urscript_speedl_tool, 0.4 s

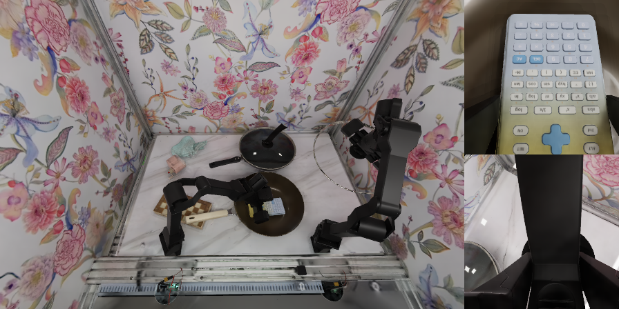R 462 530 467, 28 82 49, 54 29 -79, 28. L 150 852 393, 60 80 5, 10 -1 -100, 77. Camera 880, 0 77 64, 100 1 0

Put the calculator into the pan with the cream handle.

speedl(in_tool([0.000, 0.000, 0.000, 0.00, 0.00, 0.00]), a=5) # right
rq_move(254) # right
speedl(in_tool([-0.010, 0.000, 0.013, 0.00, 0.00, 0.00]), a=5) # left
rq_move(47) # left
